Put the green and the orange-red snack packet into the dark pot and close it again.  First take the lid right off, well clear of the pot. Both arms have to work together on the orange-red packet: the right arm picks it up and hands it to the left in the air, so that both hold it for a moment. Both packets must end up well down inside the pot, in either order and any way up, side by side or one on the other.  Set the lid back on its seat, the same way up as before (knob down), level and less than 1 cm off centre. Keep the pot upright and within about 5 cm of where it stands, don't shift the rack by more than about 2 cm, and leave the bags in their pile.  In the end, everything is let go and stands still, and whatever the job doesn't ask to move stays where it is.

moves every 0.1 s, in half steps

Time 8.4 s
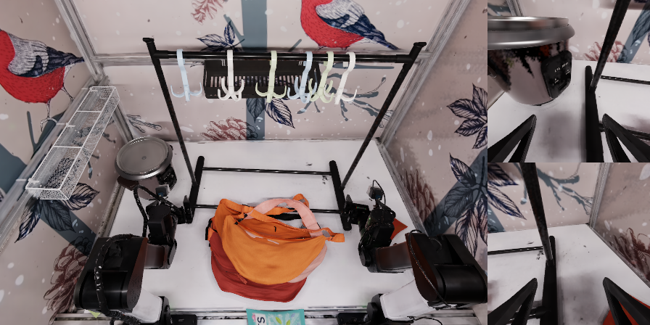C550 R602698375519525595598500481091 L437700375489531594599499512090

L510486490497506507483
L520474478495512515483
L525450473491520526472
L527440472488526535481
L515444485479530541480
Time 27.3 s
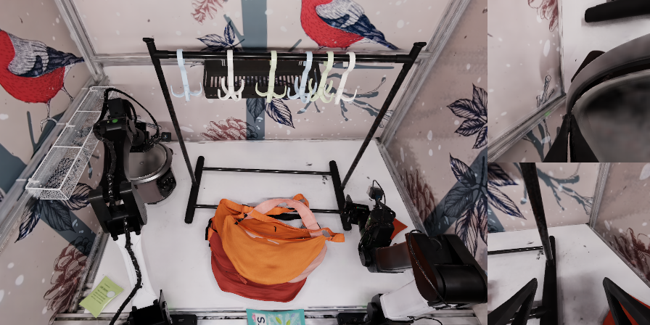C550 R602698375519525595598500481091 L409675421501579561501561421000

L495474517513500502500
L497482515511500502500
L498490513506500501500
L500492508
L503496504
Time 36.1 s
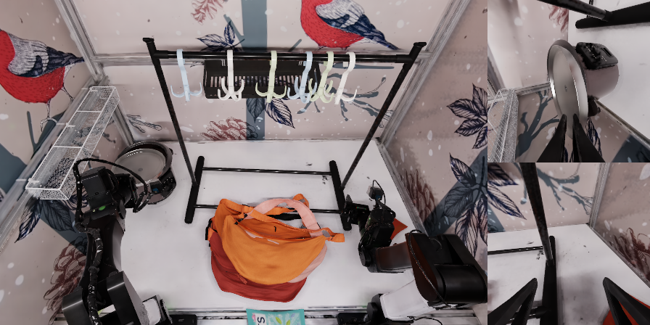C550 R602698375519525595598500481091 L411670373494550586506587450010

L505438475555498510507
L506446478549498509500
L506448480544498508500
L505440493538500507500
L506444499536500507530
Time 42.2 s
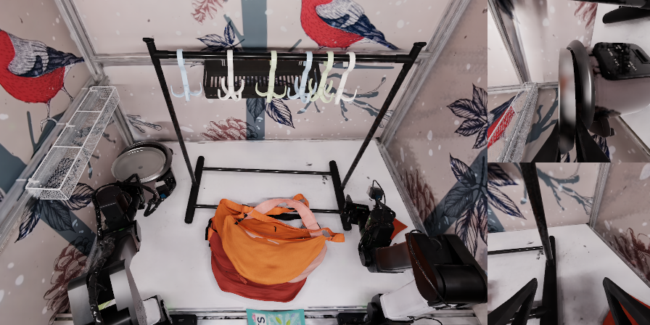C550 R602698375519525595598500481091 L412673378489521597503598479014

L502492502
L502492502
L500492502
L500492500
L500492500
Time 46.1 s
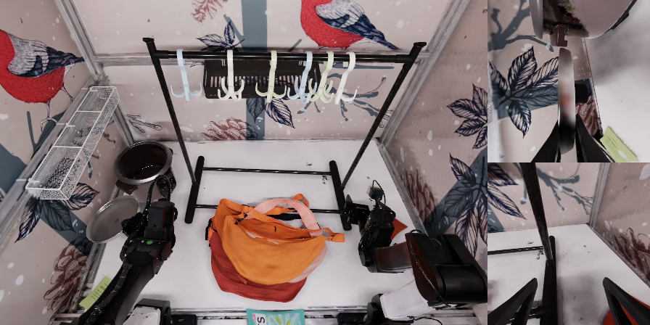C550 R602698375519525595598500481091 L409687342420538546534592482014

L490564480494490511490
L488556482498490511490
L488566480496490511490
L488560478492490512490
L488546478494490511490
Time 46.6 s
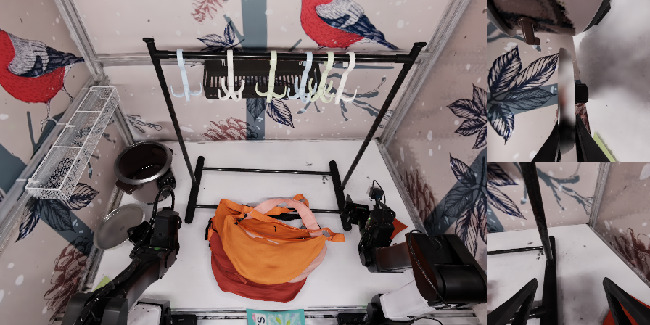C550 R602698375519525595598500481091 L409698342420538546534592483014

L488534480496490511490
L487532476494490511490
L488532472492490512490
L488530470490490512490
L488524468490490512490
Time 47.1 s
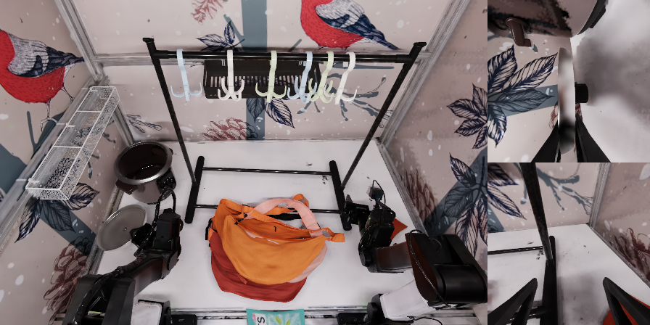C550 R602698375519525595598500481091 L410702343420537547535593486014

L488524468488490512490
L488526468488490512490
L487530466486492511490
L487526466486492511490
L487520466486492511490
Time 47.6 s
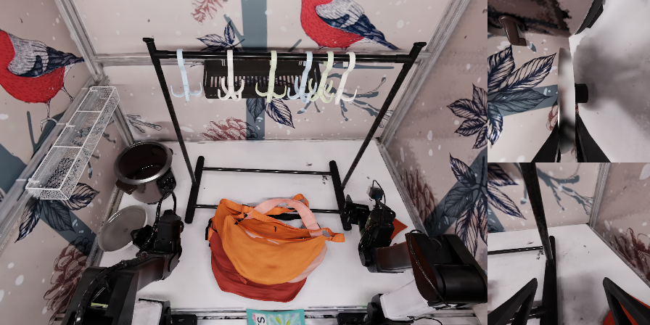C550 R602698375519525595598500481091 L410704343420536547535593488014

L488518468486492511490
L487518466484492511490
L487520464482492512490
L487520464482492512490
L488516468484492511490
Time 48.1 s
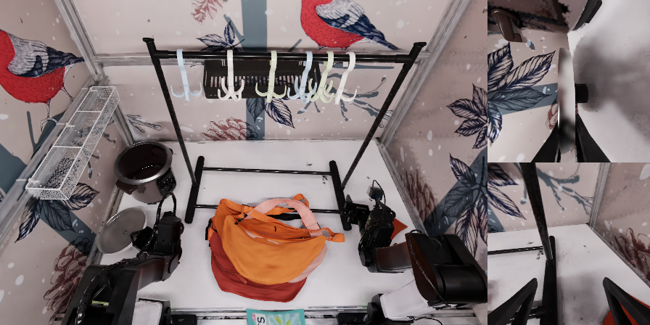C550 R602698375519525595598500481091 L409705342418536545533593486014

L492508477487494509490
L493504485491496506490
L496502491493498503490
L499502496
hold
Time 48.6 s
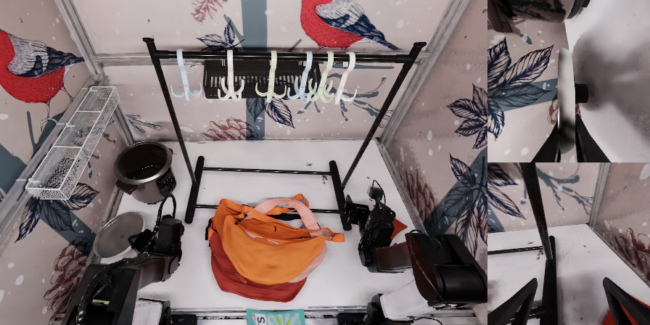C550 R602698375519525595598500481091 L408706339416535542531594483014

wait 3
L501498504
L501498504
L501498504
L501498504
L501498504
L501498504
L501498504
L501498504
L501498504
hold
R509496494493504503500 L503502504
R518490488485508509500 L502508502
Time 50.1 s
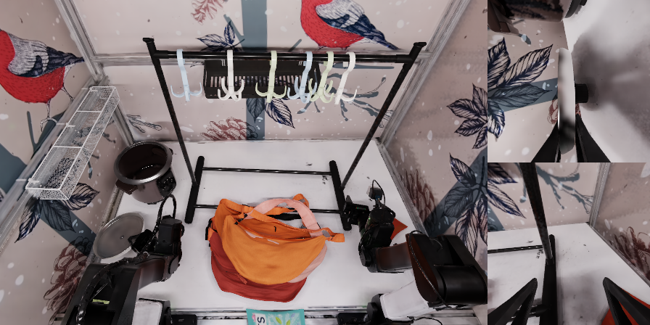C550 R602698374519527594598499480091 L408706339416535541530593481014

R533480481474516515500 L502514502502500500514
R543476479467520521500 L502518502
R547492470456522525500 L504524499504500499513
R547516460445524529500 L505530495
R543534451439524530500 L508530488502500498511
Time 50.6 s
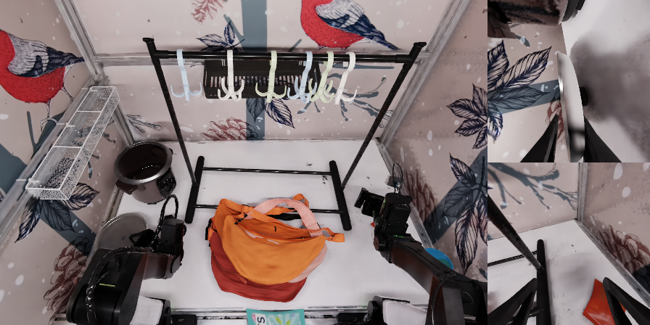C550 R612688372528541586594506466091 L408709341416534541529594482030

R539534448439522532500 L509530484502500498511
R534536446441522532500 L520524476502500498506
R532536447443522531500 L527522470
R529544450445522531500 L530510464500494498500
R527554450445524533500 L527500458502486498500
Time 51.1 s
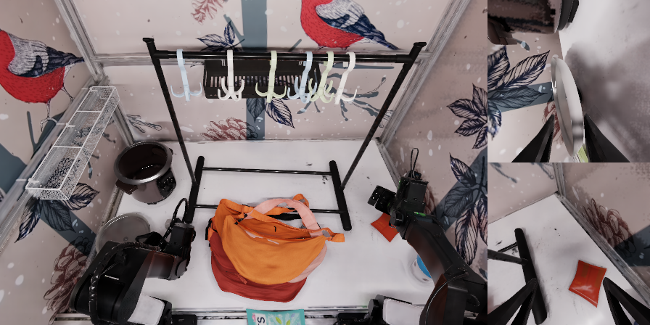C550 R621690367531569565586509450091 L414711340417534545530594485038

R527554450445524533500 L517478462507474495500
R525546452449524532500 L506464458511466494500
R526538454451524530500 L492454449513458493500
R523536453451524530500 L485450442511454494500
R518538456451524530500 L478460437509450496500
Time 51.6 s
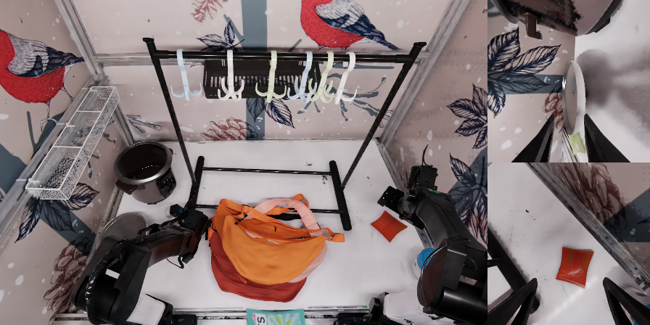C550 R629697362525589538576506435091 L419701342413535534540591508038

R512542457453524530500 L475468434509450496500
R500542459456522527500 L470484430511450494509
R493538463462518524500 L470492428511450492509
R490524469473514517500 L468500431512448489510
R491510475482508512500 L471504434512448489506
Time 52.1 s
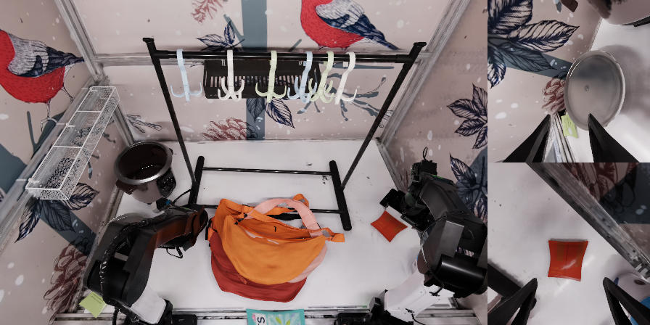C550 R630703359516597516568501427091 L416697338408536516539585535051

R492502479489506508500 L473506436514448487508
R495500485491504506500 L476506437514450487506
R495500487493504503500 L478506437513450485508
R496500489493504503500 L480506439511450486506
R498500490494502503500 L482506438511450486508
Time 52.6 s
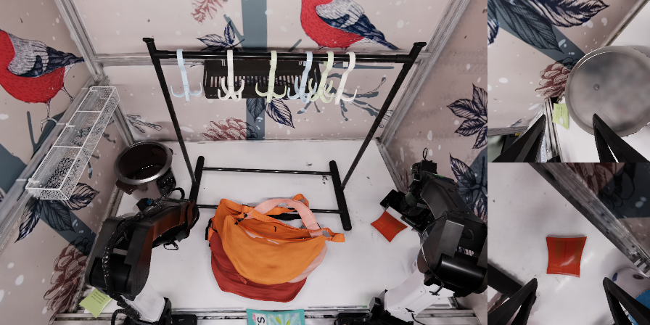C550 R630703357515598513567500425091 L411697333410543498533571562064

R498502492 L484506438509450486506
R499502494 L484506438509450484508
L486504438509450484506
L486504440509450484508
L490502439511450482506
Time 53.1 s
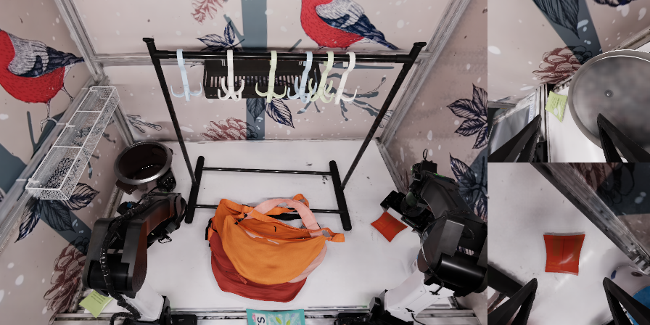C550 R630703356514598511566499425091 L407697330417553482518556581077

L490500439511450482508
L494498438513450481506
L494498440513452481508
L496498440513452481506
L496502438514452479505
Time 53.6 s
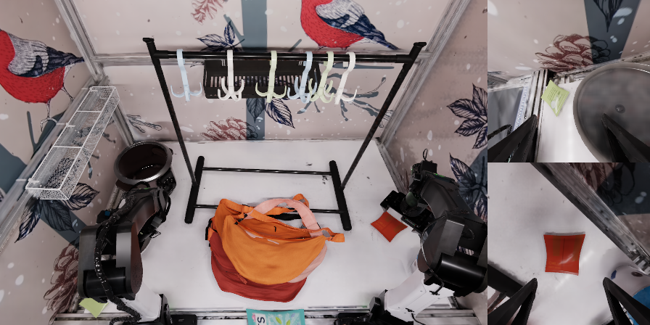C550 R630703356514598511566499425091 L403697325429564471497539592089

L498504437514452479500
L498506437516454479500
L499510441516454479500
L500512445518454478500
L502514447520454478500
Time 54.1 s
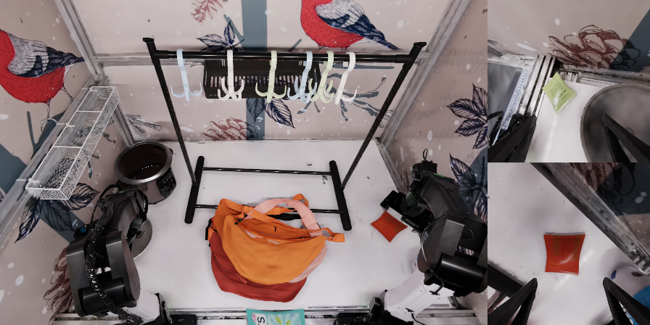C550 R630703356514598511566499425091 L398698318444575464472524593090

L502516449520456478500
L505516450522456475500
L505518450522456475500
L507520452522456475500
L509520453524458475500
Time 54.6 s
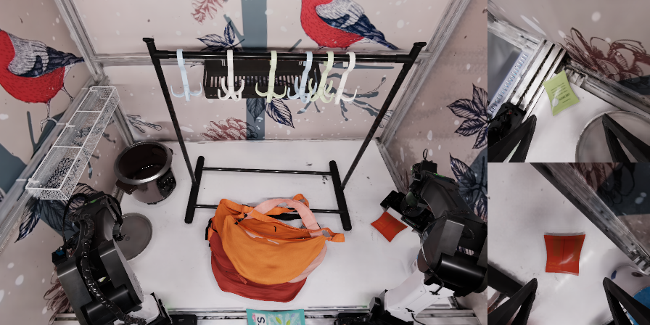C550 R630703357514598512566499425091 L392699312460585466448509585090

L512522455523458473500
L514522457525458473500
L517524460523462473500
L523520471518472476500
L526520475516476477500
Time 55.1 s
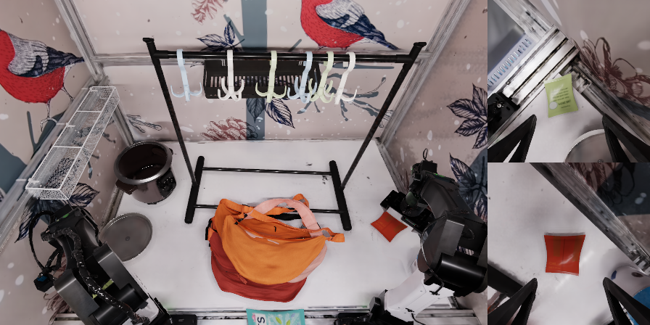C550 R630703357514598512566499425091 L388700307473592473429500570090

L528518476514478477500
L526518475514476477500
L526516477512480479500
L527514481512480479500
L527514481512480479500
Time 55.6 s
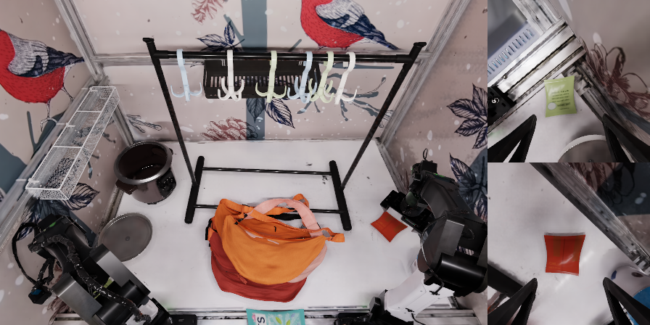C550 R630703357514598512566499425091 L386701304480596478421497561090

L527514483513482481500
L530512486509488482500
L533510492505492485500
L535510491503496485500
L535508491501496485500
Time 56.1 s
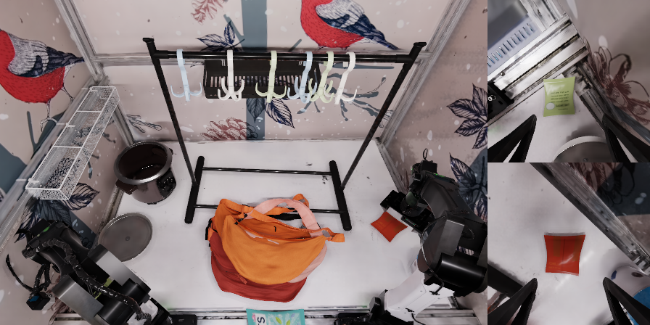C550 R630703357514598512566499425091 L385702303482597482418495557090

L535510489501496484500
L532510488499496484500
L528510488497498486500
L519506492497498493500
L511502496
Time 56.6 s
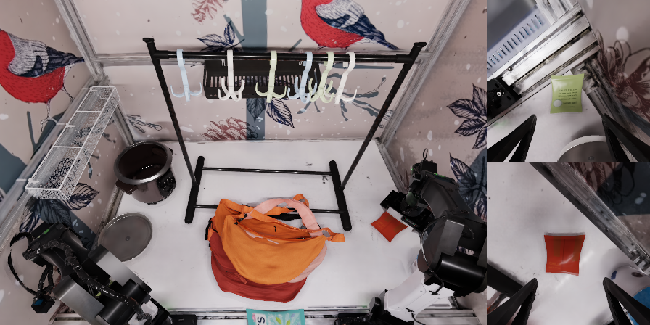C550 R630703357514598512566499425091 L389703302489598482416501555090

L504500497
hold
hold
hold
R497516507500504500500 L498516500
R496532513500506500500 L500534500
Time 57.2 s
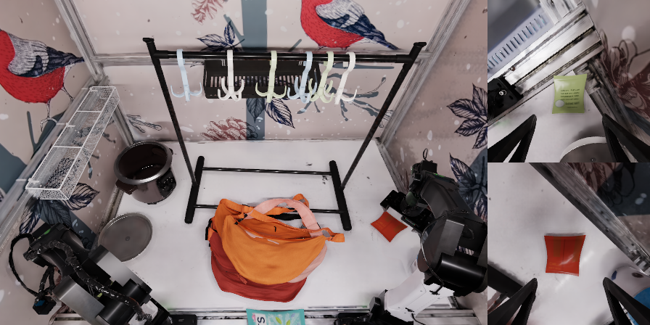C550 R630704357514598512566500425091 L391704301490598481416502554090

R496554519500510500500 L498554502500502502494
R494564520500512500500 L493558505501502504494
R494552520500510498500 L486548511503502506500
R497540517502508498500 L482542514503502506500
R503532514503506495500 L482538514503502506500
